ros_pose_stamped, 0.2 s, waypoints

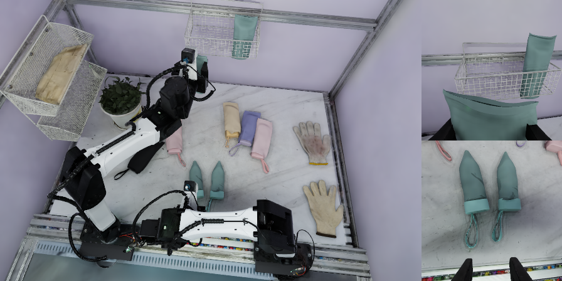R 87 10 137, 58 -15 -80, -3 -99 17, 35. L 474 49 407, 99 -14 5, -14 -99 -1, 54. Camera -124 -39 991, 48 3 -87, 10 -99 3
right_pose: {position: {x: 0.0868, y: 0.0099, z: 0.1369}, orientation: {x: 0.949, y: 0.011, z: 0.302, w: 0.084}}
right_gripper: {position: 0.0346}
left_pose: {position: {x: 0.4735, y: 0.0494, z: 0.4066}, orientation: {x: 0.687, y: -0.055, z: 0.723, w: 0.047}}
left_gripper: {position: 0.0542}

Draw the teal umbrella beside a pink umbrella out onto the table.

right_pose: {position: {x: 0.0868, y: 0.0099, z: 0.1369}, orientation: {x: 0.948, y: 0.009, z: 0.306, w: 0.081}}
right_gripper: {position: 0.0351}
left_pose: {position: {x: 0.4835, y: 0.0504, z: 0.4666}, orientation: {x: 0.616, y: -0.049, z: 0.785, w: 0.052}}
left_gripper: {position: 0.0431}
